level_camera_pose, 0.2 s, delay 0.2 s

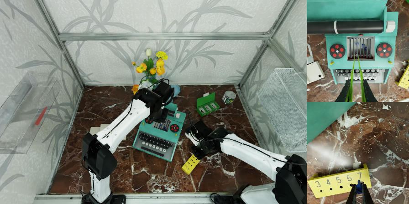R 223 806 301, -7 98 16, 84 -3 54, 12. L 19 668 420, 12 95 30, 93 0 -37, 20. Camera 873, 0 79 61, 100 0 0
R556701325493598516584497554012 L505667355512595530593500463020

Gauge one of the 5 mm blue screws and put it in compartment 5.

R568695358491587549595492531000 L505667355512595530593500463019
